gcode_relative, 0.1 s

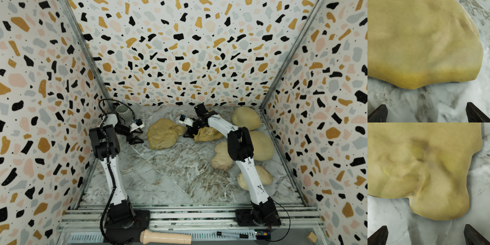R 498 23 35, 13 63 -77, 97 -25 -4, 86. L 451 308 38, 6 -76 -65, -96 -22 16, 86. Camera -127 62 878, 64 -2 -77, -1 -100 2

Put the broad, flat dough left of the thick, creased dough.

T1 G91 G1 X-10.1 Y-7.4 Z16.1 A0.0 B0.0 C-2.5 S85.9
T2 G91 G1 X-13.0 Y-1.2 Z16.4 A2.4 B1.5 C3.3 S85.6
